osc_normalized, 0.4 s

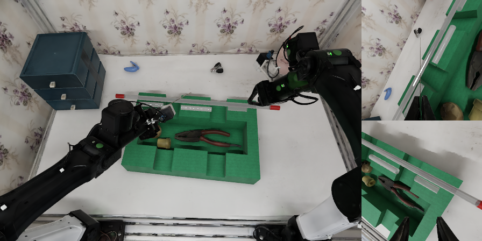R 374 -206 188, 22 41 -88, 36 -88 -32, 34. L 345 99 172, 74 -47 -48, -67 -41 -62, 1. Camera 5 -5 748, 47 5 -88, 2 -100 -4

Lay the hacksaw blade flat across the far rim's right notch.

[-0.101, 0.122, 0.059, 0.087, -0.118, 0.428, 0.23, -0.060, -0.180, 0.027, 0.116, -0.227, -0.361, 1.00]
